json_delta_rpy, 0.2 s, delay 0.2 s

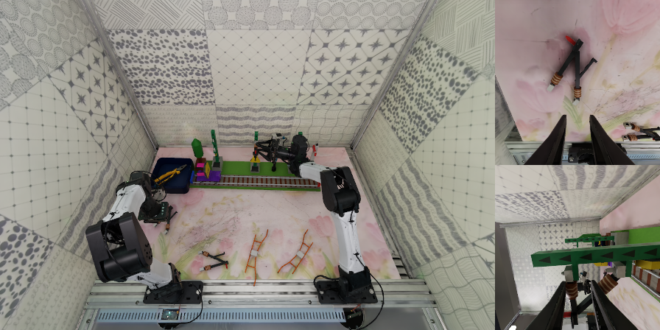R 543 -6 198, 29 96 1, -4 3 -100, 36. L 241 394 87, 5 -3 -100, 8 -100 3, 33. Camera -135 44 878, 64 0 -76, 0 -100 0

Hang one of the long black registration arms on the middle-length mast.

{"right": {"position": {"x": -7.9, "y": -6.2, "z": 13.6}, "rotation": {"roll": -3.5, "pitch": -7.2, "yaw": -0.6}}}
